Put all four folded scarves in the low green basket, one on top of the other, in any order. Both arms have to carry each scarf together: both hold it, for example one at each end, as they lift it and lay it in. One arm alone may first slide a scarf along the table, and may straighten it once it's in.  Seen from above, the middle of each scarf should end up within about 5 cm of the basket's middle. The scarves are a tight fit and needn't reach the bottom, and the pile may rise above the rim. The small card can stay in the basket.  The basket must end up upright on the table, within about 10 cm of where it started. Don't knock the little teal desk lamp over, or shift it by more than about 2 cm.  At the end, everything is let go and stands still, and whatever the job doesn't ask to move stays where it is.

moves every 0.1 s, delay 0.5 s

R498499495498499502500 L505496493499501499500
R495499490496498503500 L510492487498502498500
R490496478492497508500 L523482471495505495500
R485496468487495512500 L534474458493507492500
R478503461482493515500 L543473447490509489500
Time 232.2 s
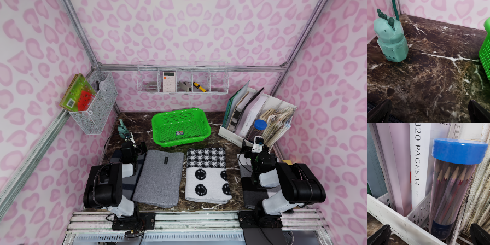C549 R597686380513513598599494488093 L423697383484546587597490524092

R473515457476491517500 L548482441485509488500
R466534458468490519492 L559501444480510487495
R461539459466490519492 L566510450478509488495
R455536461467491520487 L574515461479507488489
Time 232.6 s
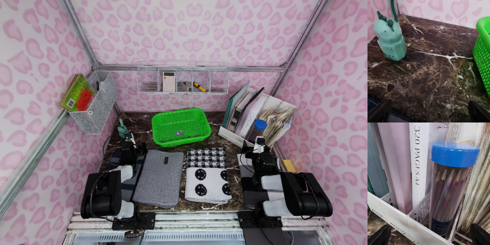C549 R596682376512515598599497488093 L426692379486546588597489521092

R454532461469492519491 L574514468481503490491
R456529461470494519486 L573510475484500490488
R460522462472497518490 L572506481487498490492
R462517464475498518486 L572502484489497489488
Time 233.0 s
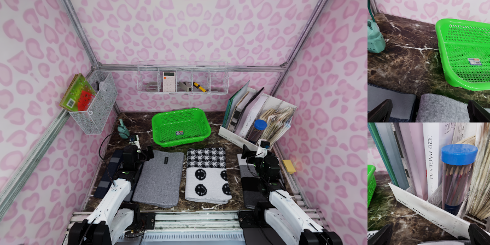C549 R587678363499529596599513497085 L449681363508552585597478504088

R464514466477499517491 L575499486491498489492
R473516474482501514493 L573500488492498489488
R480517481486502511500 L570501490492498489492
R490519491492504507500 L551509495495497490495
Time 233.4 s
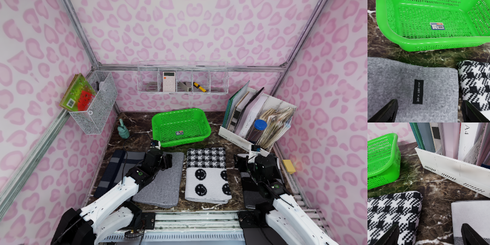C549 R569686351478553582595531505068 L478686352525566571595470495073

R496522496495503504500 L536515499497496491500
R500521499498503502500 L518515503500495493500
R500513502 L509514504501496495500
R498502504503502502500 L503508503501497497500
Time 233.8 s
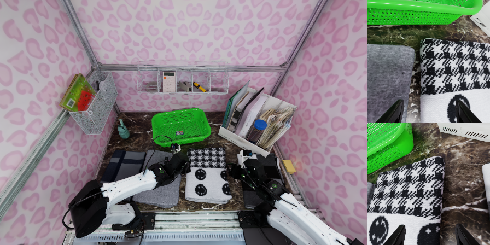C549 R558691341466564569589545502057 L504689346534572560592462493058

R498497505503501502500 L501504503501497498500
R499496504503501502500 L500501503
R499497503 L499502502
R499498503 L498503501
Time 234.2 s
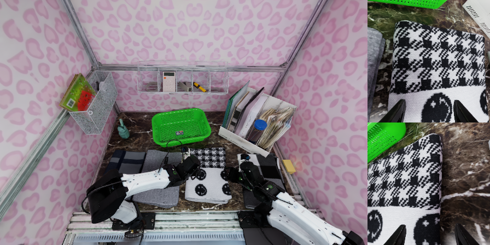C549 R558699339466568565589546498057 L513695345538572558590456496057

R500498502 L497503501
R500499502 L497504501
L498503501
L499502500
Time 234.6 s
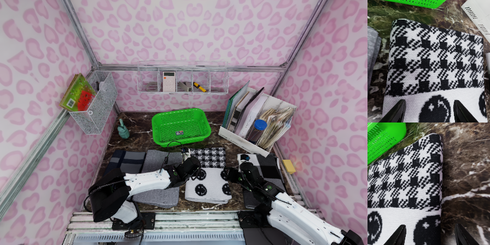C549 R557698340466567566588547498057 L514695346539570559589454496057

hold
hold
hold
hold
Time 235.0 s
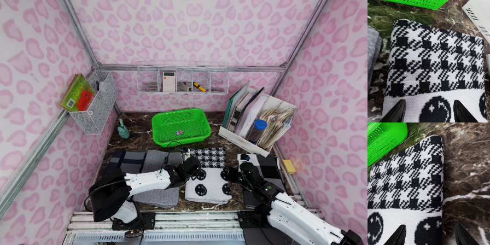C549 R557698340465566567588548498057 L513696346538571560589454497057

R501503500
R500506499
R500514499
R499519499
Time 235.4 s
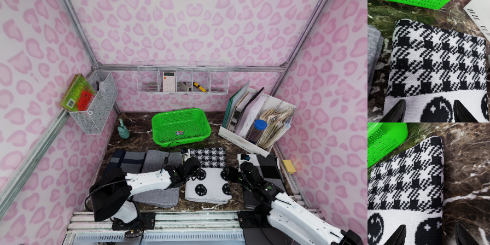C549 R557698340465565567588548498057 L513696346537571560589455498057

R498522499500501500500
R497520501
R496511503
R496506504
R498505501
R499505499
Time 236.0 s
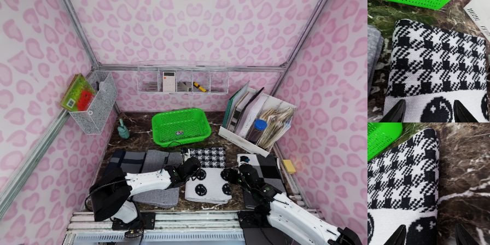C549 R558705339467567566588547497057 L513696346537571560589455498057

R500505497498499499460
R500505497498499498460
R503509495497499497462
R503513492495499496481
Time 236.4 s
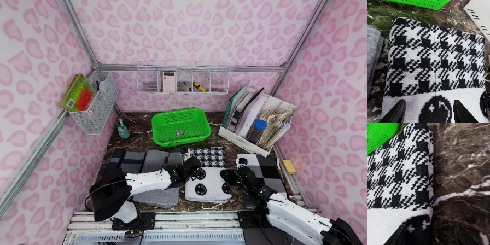C549 R557707340466565568587549497057 L513696346537571560589455498057

R503514491494498496491
R504514491494499496491
R504514491494499496491
R505511491495499496491 L500501500
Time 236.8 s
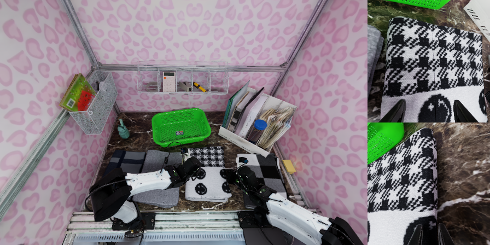C549 R556705342465561571586551499010 L513696346537571560589455498057

R506506493496499497491 L500502500
R515503495497499497491 L500506500
R524500498498499497491 L501509500
R530500500499499497491 L501514500500501500500
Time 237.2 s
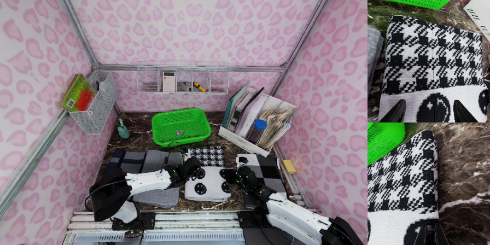C549 R556705342465561571586551499009 L513696346537571560589455498057

R531502501499498497491 L502517500
R520502500499496498491 L502522501
R511503499500495498491 L503524502
R503503497500495498491 L504522502
R501503497500497498491 L505516502
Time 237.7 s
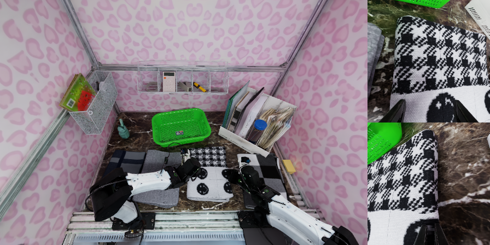C549 R562705342467562571587550497009 L513698346537571560589455498057

R500503497 L505507503
R500503497 L503507501
R500503497 L502507500500501501460
R500503497 L501507499499502501460
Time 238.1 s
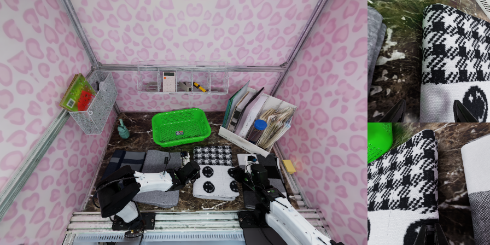C549 R568705343467562571587549497009 L512707345536572559590457498057

R500503497 L497510499498501503461
R499502498 L495513496496502505481
R497502498 L495515494496502505493
R496501498499497501491 L496516492494503505500
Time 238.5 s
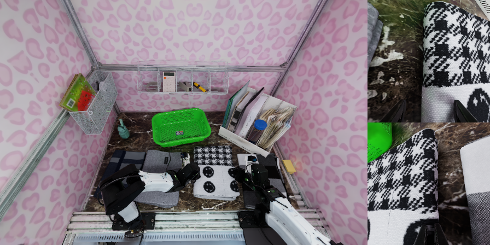C549 R568705343467562571587549497009 L514706346540568561588452497040

R496501498499497501491 L496516492494503505500
R496501498499497501491 L496516492494503505500
R496501498 L496514492495503506500
R496501498 L497510493496503505500
